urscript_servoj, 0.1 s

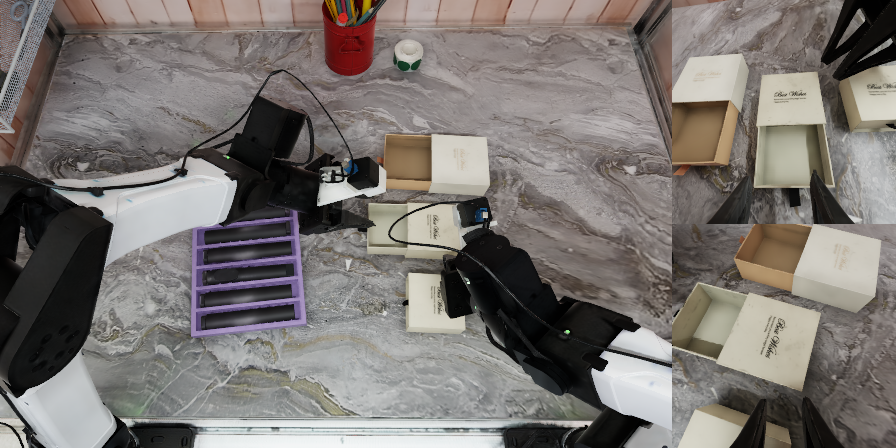R joints 41 67 23 -4 20 20, 252 -157 59, 68 16 -72, 24 -97 1, 27. L joints -30 112 65 -5 46 48, 326 -26 75, 1 -83 -55, -99 5 -9, 43. Camera 29 8 693, 40 1 -92, 0 -100 -1
servoj([0.7172, 1.1743, 0.3983, -0.0725, 0.3461, 0.3446]) # right
rq_move(179) # right
servoj([-0.5226, 1.9502, 1.1289, -0.0801, 0.8009, 0.8462]) # left
rq_move(136) # left

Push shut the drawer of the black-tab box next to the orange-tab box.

servoj([0.6876, 1.1973, 0.4379, 0.0111, 0.3612, 0.3213]) # right
rq_move(181) # right
servoj([-0.4893, 1.9871, 1.1450, -0.2054, 0.8584, 0.8923]) # left
